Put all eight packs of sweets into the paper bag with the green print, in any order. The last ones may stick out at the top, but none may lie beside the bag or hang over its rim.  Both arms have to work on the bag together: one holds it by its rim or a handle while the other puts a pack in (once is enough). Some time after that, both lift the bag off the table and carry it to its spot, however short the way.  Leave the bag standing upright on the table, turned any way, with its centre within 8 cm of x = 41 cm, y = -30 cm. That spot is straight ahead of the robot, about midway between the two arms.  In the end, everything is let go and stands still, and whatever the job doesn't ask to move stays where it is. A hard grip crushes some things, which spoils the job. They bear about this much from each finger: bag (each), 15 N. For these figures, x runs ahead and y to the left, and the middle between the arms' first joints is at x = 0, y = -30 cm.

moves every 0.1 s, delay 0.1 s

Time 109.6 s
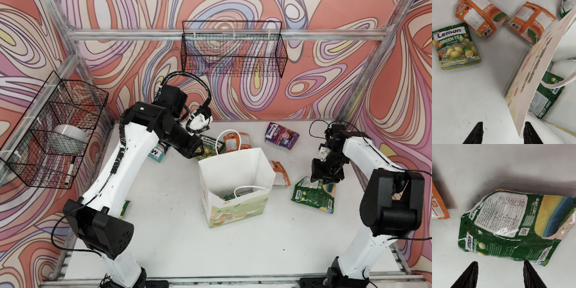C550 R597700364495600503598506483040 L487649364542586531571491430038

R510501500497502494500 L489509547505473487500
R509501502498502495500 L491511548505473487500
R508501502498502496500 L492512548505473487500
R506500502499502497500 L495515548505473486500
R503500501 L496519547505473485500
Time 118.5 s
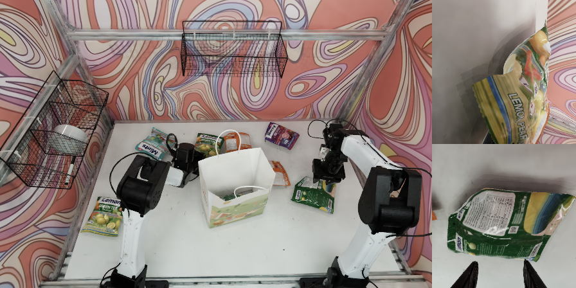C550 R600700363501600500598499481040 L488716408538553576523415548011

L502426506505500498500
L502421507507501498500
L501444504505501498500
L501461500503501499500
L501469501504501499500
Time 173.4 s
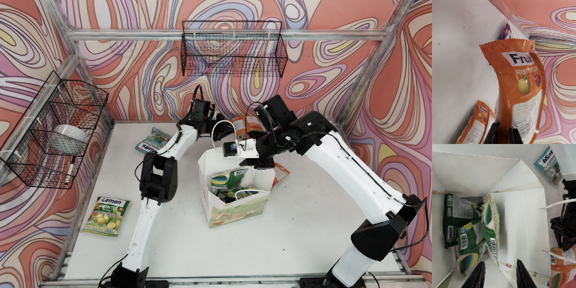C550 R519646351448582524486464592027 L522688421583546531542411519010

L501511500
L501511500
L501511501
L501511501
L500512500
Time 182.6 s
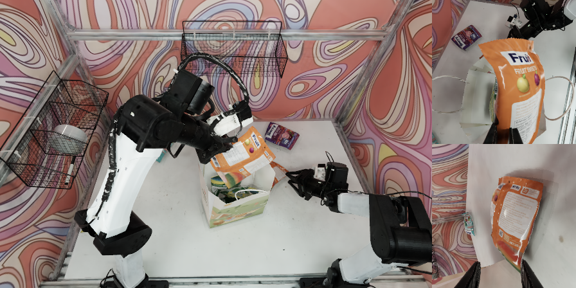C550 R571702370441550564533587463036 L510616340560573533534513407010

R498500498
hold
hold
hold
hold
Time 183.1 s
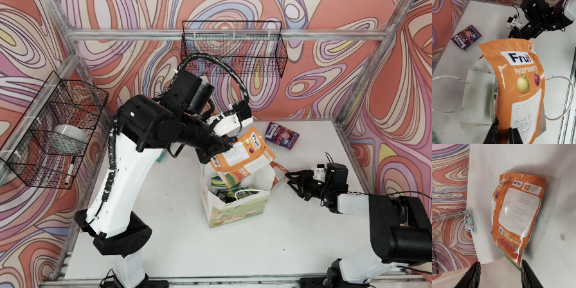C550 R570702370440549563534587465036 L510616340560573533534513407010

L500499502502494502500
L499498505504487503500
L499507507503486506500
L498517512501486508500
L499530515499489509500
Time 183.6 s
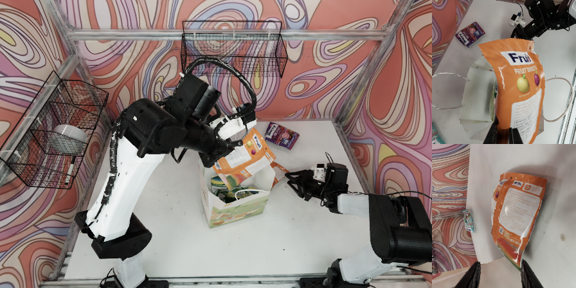C550 R570702370440549563534587465036 L511617338555575537539516409010

L502538517497493510500
L505541516496496509500
L508538515497498507500
L508538513498499507500
L508537511498499506500
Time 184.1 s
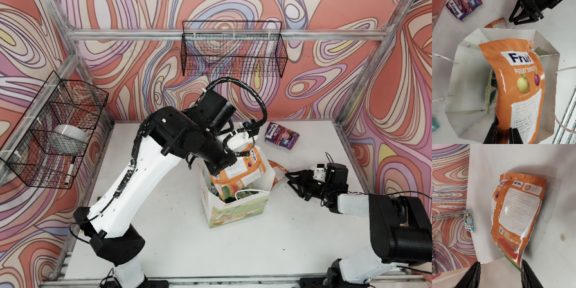C550 R570702370440549563534587465036 L511634341541585532541514410010

L507533510499500505500
L507529510499500504500
L505524509500500504500
L503515507
L502515506500500503500
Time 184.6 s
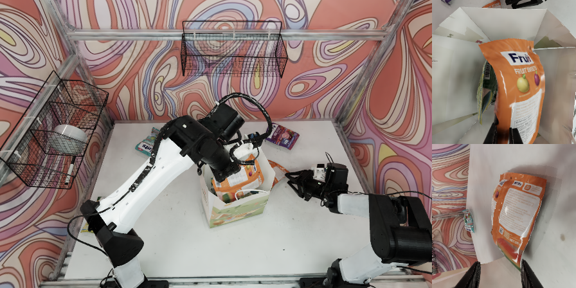C550 R570702370440549563534587465036 L513646343536589528540512409010

L501516505
L501517505500500503500
L500517504500500503500
L500513504
L500511504500500503500
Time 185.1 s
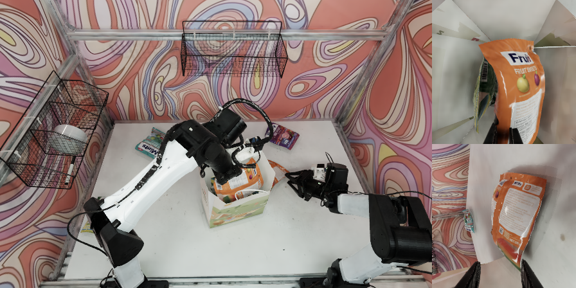C550 R570702370440549563534587465036 L514651344534590526540511409010

L499510503
L499510503
L499510503
L498509502500500503500
L498507502
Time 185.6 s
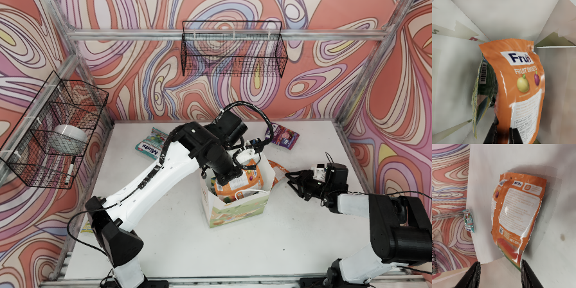C550 R570702370440549563534587465036 L514653344534590526540511409010

L498506502
L498506502
L498506501
L498506501
L498506501
L499504501
L500503501
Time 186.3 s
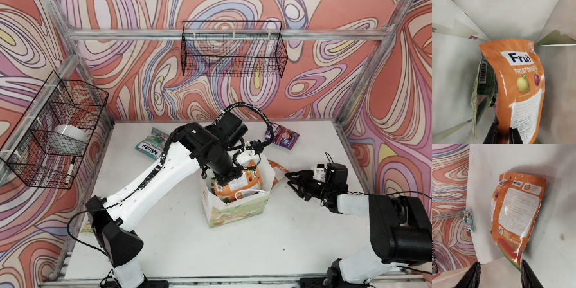C550 R570702370440549563534587465036 L514654344533591526540511409010

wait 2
L501504501
L501507501499501501500
L501508501
L501509501
L502510502
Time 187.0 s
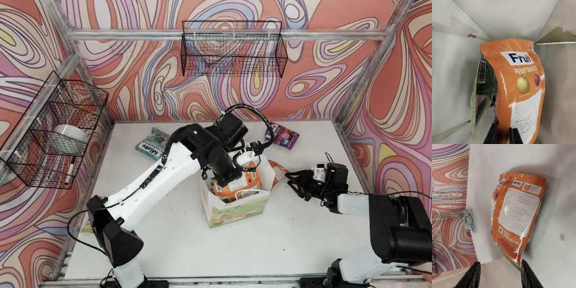C550 R570702370440549563534587465036 L514656344532591526539512409010

L501510501499500501500
L501509501
L500510500
L499510500
L499512499498500502500
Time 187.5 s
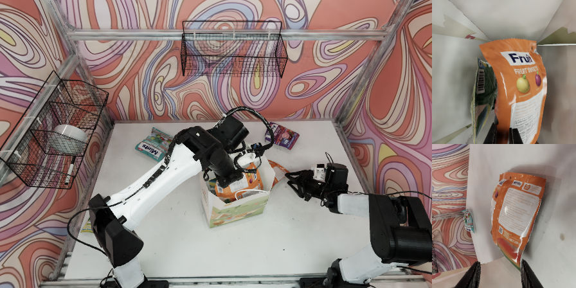C550 R570702370440549563534587465036 L515659345533591526539512409010

L497511498497500502500
L497510497497500502500
L497512497497500503500
L496514497497500503500
L496514497497500503500
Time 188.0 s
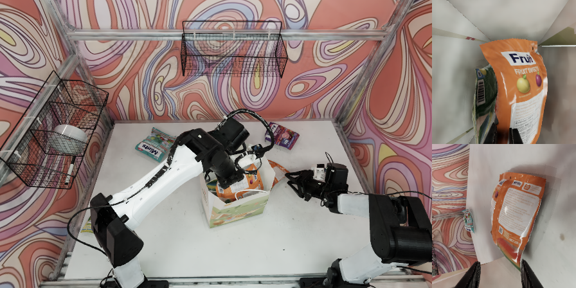C550 R570702370440549563534587465036 L516661346533591526539513409010

L495516496497500504500
L494517495496500504500
L493516493496500504500
L493516493495500505500
L492516493495500504500
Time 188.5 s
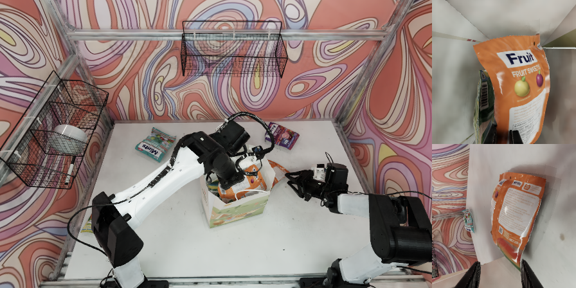C550 R570702370440549563534587465036 L516664347532591527539514409010

L493516492495501504500
L493519492495501505500
L493521491494501505500
L493521491494500505500
L492523490493500505500
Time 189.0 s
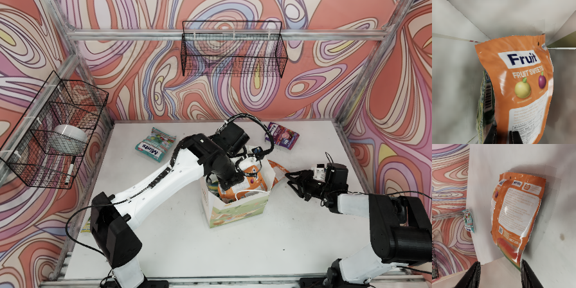C550 R570702370440549563534587465036 L516665348533590529539515409010

L500500500500500500500
L500500500
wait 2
L499501498
R499513502 L499501500499500500506
R499526503 L498501502499500500506
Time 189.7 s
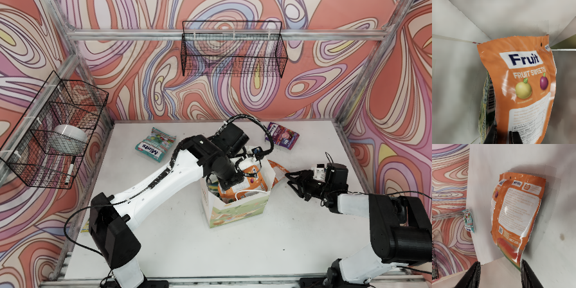C550 R570702370440549563534587465036 L517665349533589531539517409010

R498535504 L498501503499500500513
R497534506 L498502504499500500509
R496519511505500500500 L499495504498500500509
R495507515507501500500 L499488503498500501505
R492501515506500500500 L498477499
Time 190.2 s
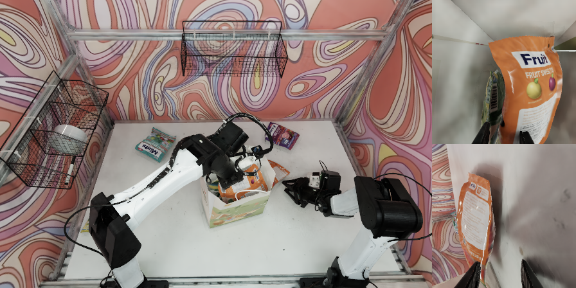C550 R570716370440551561533586461036 L517663350534589532539518410026

R490503513504500499500 L494471493497500501500
R489504513 L489470482495499501500
R490505512 L486474476493499501500
R492505511 L485481474492498502500
R491506511499501500495 L488491479493499502500
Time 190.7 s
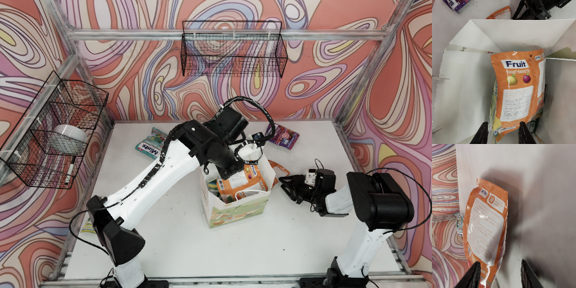C550 R567716374440548564533588466036 L516650349536587534540518410027

R490507511498501500495 L492497484494499502500
R488507512498500500494 L494501488495499502500
R488506513499500499494 L495500491496499501500
R488505512499500499494 L497499493
R489504511499500499494 L497498494
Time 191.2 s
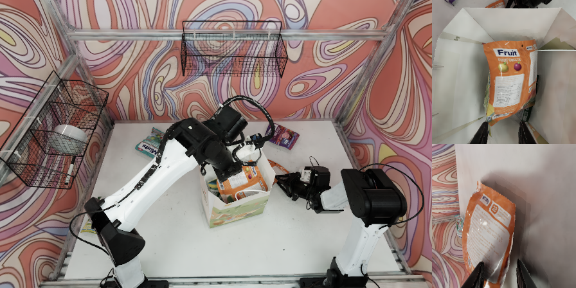C550 R564717378440548564533588465027 L514648345534589530540515410027

R490502510499500500494 L498498495
R491500510499500500494 L499498497
R490498510500500500494 L499499498
R490496511
R490497510
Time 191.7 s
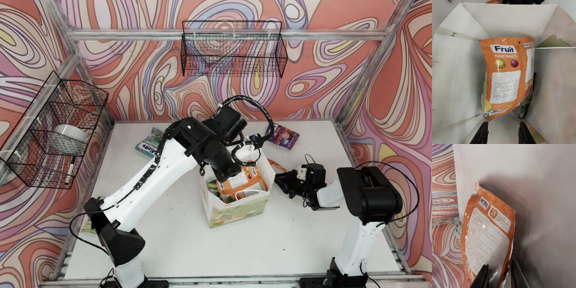C550 R562717380440549564533587464017 L513648344534590529541513410027

R493498508
R494499506
R495499505
R495499505
R495499505
R495499505
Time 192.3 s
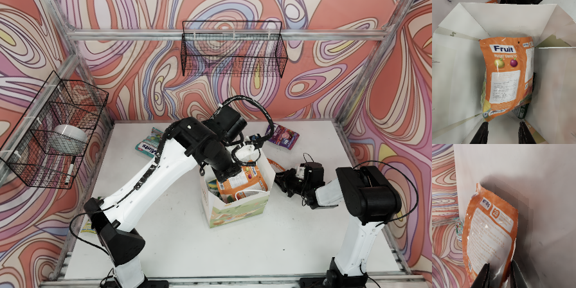C550 R561717381441549564533587464016 L513648344534590528541513410027

R496499504
R497499502
hold
hold
hold
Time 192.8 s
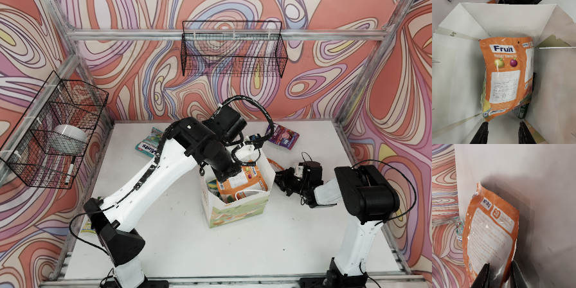C550 R560717382440549563534587464016 L513648344534590529541513410027

R500499501500500500493
R500499501500500500493
hold
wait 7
R500489500
R500478500
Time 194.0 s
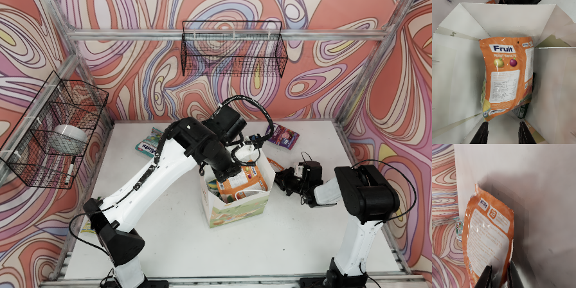C550 R560717382440549563534587464011 L513648344534590529541513410027

R500458500
R500438501
R499423504504500501500
R498420504504500501500
R499449499
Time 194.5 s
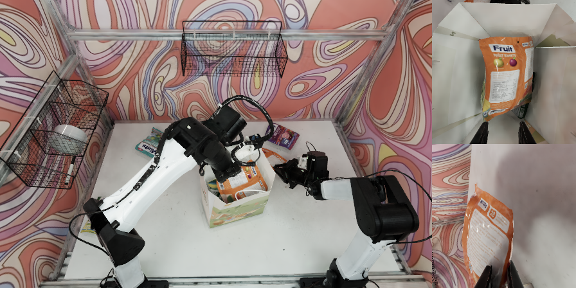C550 R560700383441549564534587464011 L513648344534590528541513410027

R499477495
R500498493496500500500
R500501494497500500500
R500495497
R499492500
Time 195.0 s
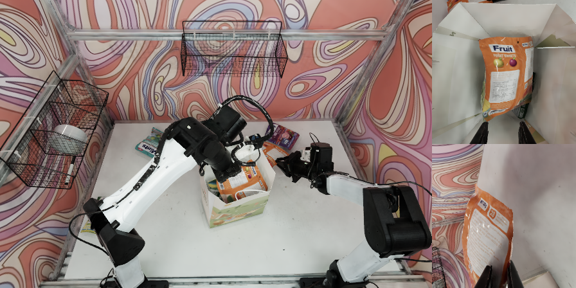C550 R560692382441551563534586462011 L513648344534590529541513410027

R499492500
R499491500503499501500
R500492500503499500500
R500493501
R500496500
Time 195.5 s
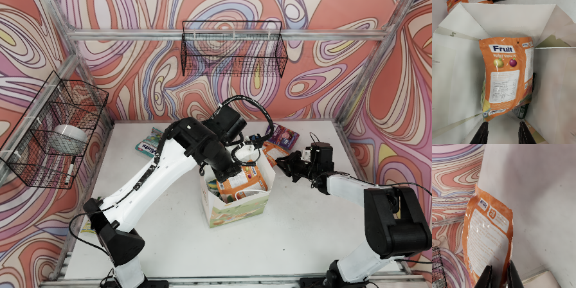C550 R559691382441550563534586463011 L513648344534590529541513410027

hold
hold
hold
R506487505504495495500 L489492504500492497500
R511475509508491489500 L478484508500484495500
R516464512510487485500 L471479510500478494514
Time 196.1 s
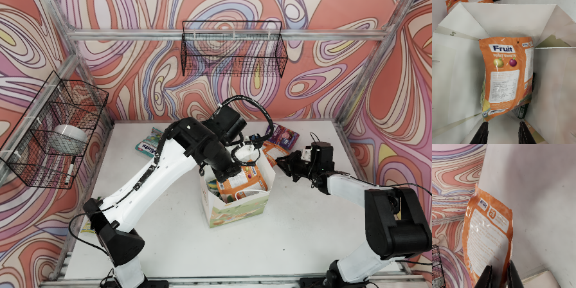C550 R560690383440551562537586465011 L513648344534589529543513411027

R519458513512485483500 L468477510500474493514
R518462508511484481500 L472482506499472494516
R516470502508483481500 L476487504498471495509
R515474497506483481500 L479492502497470496505
R515475496506482481500 L480495501497469497500
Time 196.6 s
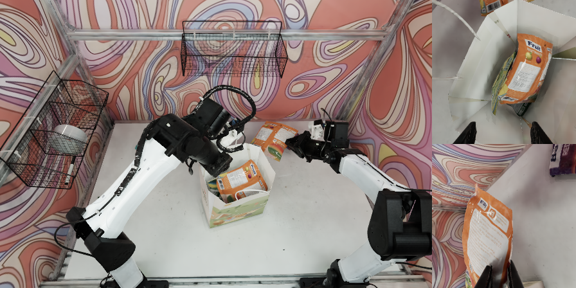C550 R567671390442551563559580490011 L504641347532587538568507427049

R515477495506482481500 L481497499497469497500
R513479494505482481500 L481498497497468498500
R512484492503482482500 L482500494497469498500
R510487491502482483500 L482502493496469498500
R509487487502482483500 L481505492496468498500
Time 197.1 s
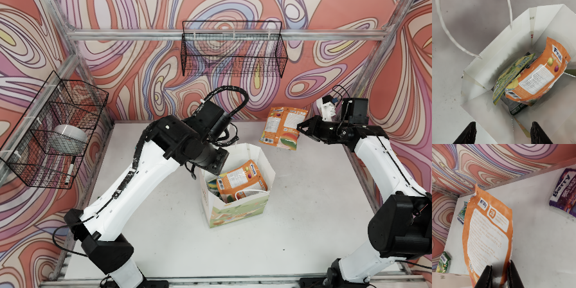C550 R573652392443554562577562516011 L500641347521587544589501454049

R507486485502481484500 L481507491496468499500
R504484481503481484500 L481510490496468499500
R502483480503481485500 L481511490496468500500
R500485477503481485500 L482513490497468500500
R498485476502481486500 L484513491497468500500
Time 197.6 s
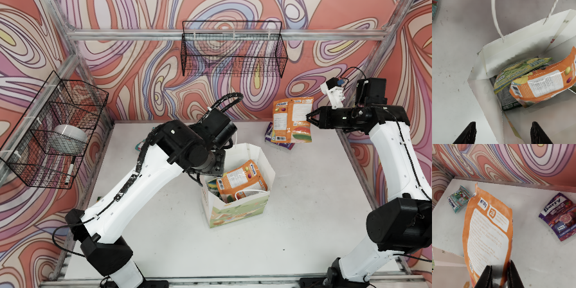C550 R576637388444557560583538541011 L496644344510589545599495488049

R495486474502482486500 L485515491497468500500
R493487473502482487500 L486515492498467500500
R489489472503482487500 L488513494498476502500
R488490472503483487500 L489510496499484504500
R482492472503483486500 L490507499499491505500
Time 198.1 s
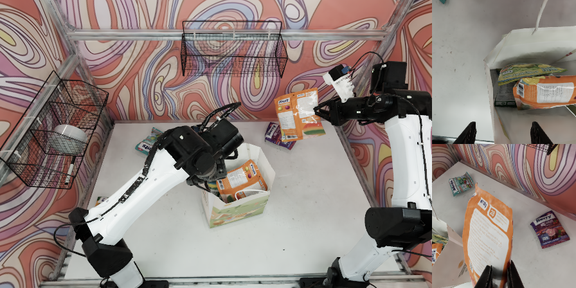C550 R574622379443558559577511563011 L495647340501590544597488520049

R479493473504483486500 L490507500499494507500
R476497474504484486500 L491507499498497507500
R475500475503485485500 L491507499498498507500
R471503476503485485500 L494506499499499506500
R468502476504485485500 L496505500499499505500
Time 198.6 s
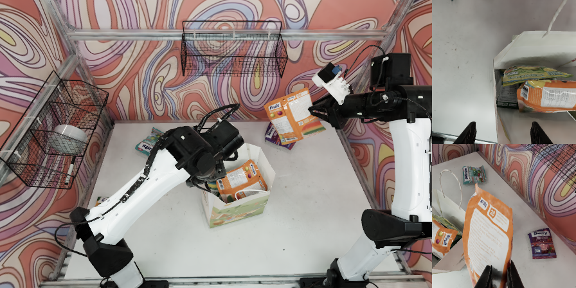C550 R564612369440558556560486579011 L493648340497590544596490526049

R478510486500490489500 L498503500499499503500
R477516489498491489500 L499502500
R474517490498491489500
R475516491498492490500 L500497500
R472518492497492491500 L500497500
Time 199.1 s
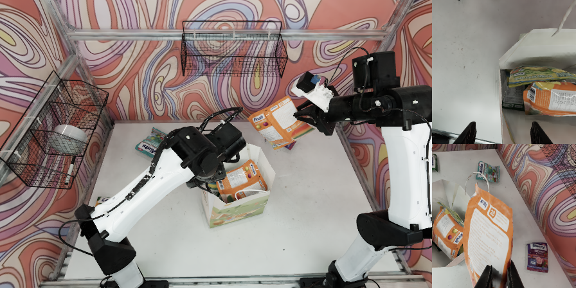C550 R551609360437560550541471586011 L492649340493590542596495527049

R477522497495494491500 L500497500
R476523499495494491500 L501497501
R483522502494497492500 L501497500
R487522503494498493500 L500498500
R489521503494499493500
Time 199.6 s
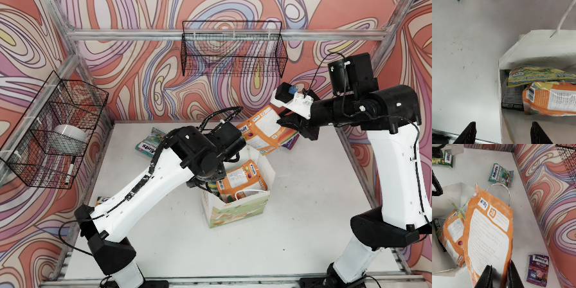C550 R540611356436563544528466590011 L492649340493590543596494527049

R488520502494499494500
R488520502494499494500
R490520503493499494500
R492519504494500494500
R492519504494500494500
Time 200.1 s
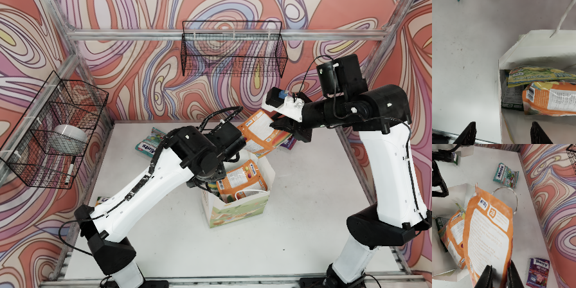C550 R536612355436564542523464591011 L492649340493590543596494527049

R492520502493500494500
R493519503493500495500
R495519504493501495500
R498519505493502495500
R499518504494502496500
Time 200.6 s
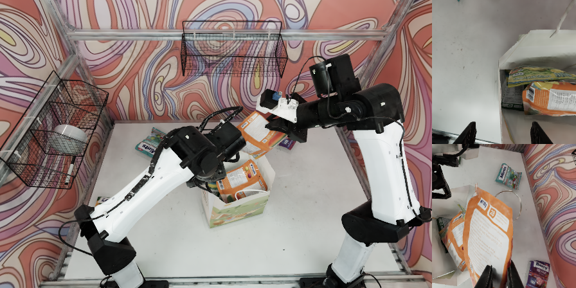C550 R533613354436566540520464591011 L492649340493590543596494527049

R499517505494502496500
R499517505494502496500
R499511504496502497500
R500509502496501498500
R500505501497501499500
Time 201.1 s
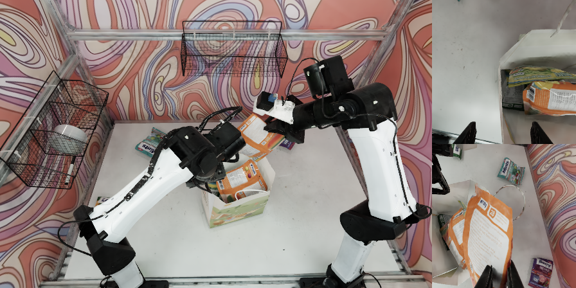C550 R533616356439569538519467592011 L492649340493590543596494527049

hold
hold
hold
hold
hold
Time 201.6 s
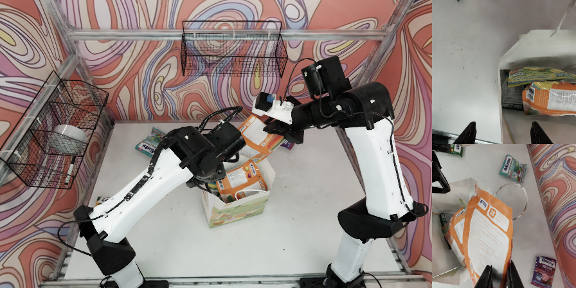C550 R533617356439570537520468593011 L492649340494590543596494527049

hold
L500506503
L499511505
L499515507
L499515509
L501509507
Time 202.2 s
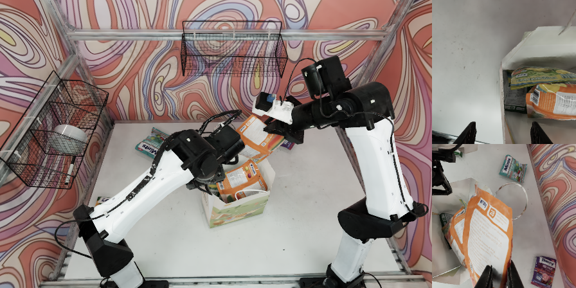C550 R533617355439570537520468593011 L491653341492590542596496528049

L502508507
L502506506
L500508506
L501505505
L501505505
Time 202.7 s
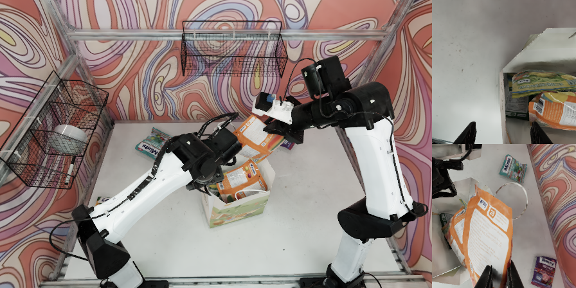C550 R533617356439570537520468593011 L491657343492590542596495528049

L501505505
L500507505
L500507505
L501504504
L501502502501502499495
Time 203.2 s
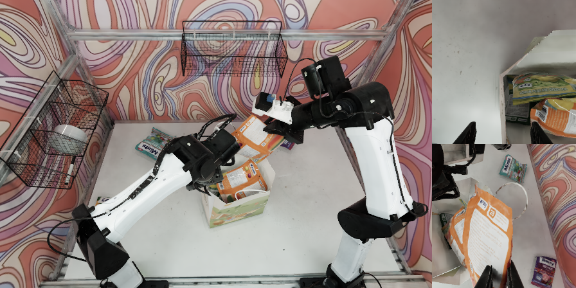C550 R533617356439570537520468593011 L491660344493590542596495528049

L501499502501502499495
L501499501500501499495
L501498501500501499495
L501499501500501500495
L501499501500501500495
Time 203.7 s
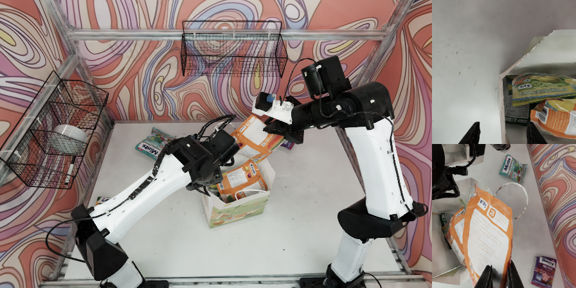C550 R533617356439570537520468593011 L491660344493590543596494527041

L501499501500500500495
L501499501500500499495
L501499501500500499495
L501499501500500499495
L501499501500500500495
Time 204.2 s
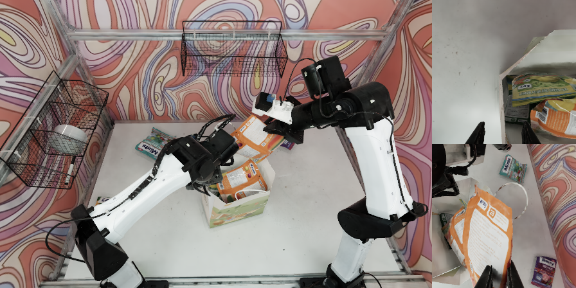C550 R533617356439570537520468593011 L491660344494590543596494526032

L501498501501500500495
L501499501500500500495
L500500500500500500495
L500500500500500500495
L500501500500500501495
